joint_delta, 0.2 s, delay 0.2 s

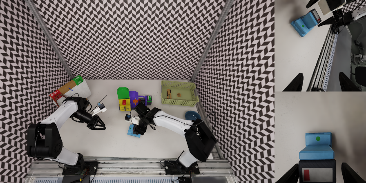R joints 44 90 59 -38 -12 -30, 226 -41 83, 9 38 -92, 97 -25 0, 74. L joints -2 89 64 -86 53 55, 194 165 170, -25 -79 -56, -61 -32 72, 60. Camera -111 -40 878, 63 0 -78, -1 -100 0

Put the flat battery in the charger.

R507509492507512507501 L501501500497500501501
